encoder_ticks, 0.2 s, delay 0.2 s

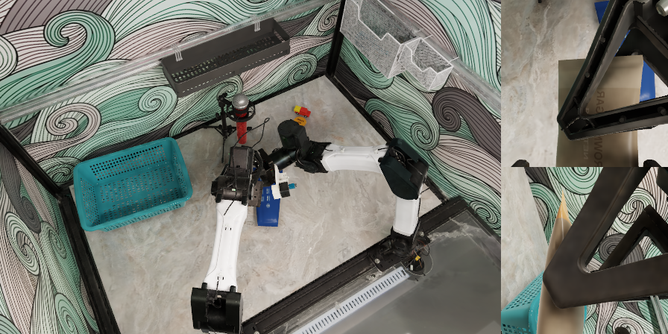R joints 30 106 71 19 -60 -92, 341 61 241, -2 99 -15, 21 15 97, 33. L joints -36 92 95 -66 -3 3, 312 88 252, 40 -24 -88, -62 -79 -7, 71. Camera -146 305 1189, 46 -25 -85, -49 -87 -1
2387,3256,2852,2262,1365,999,33,1636,3090,3131,1297,2017,2086,71

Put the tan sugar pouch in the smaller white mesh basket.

2386,3252,2849,2266,1362,1003,22,1635,3073,3255,1153,2029,2086,72
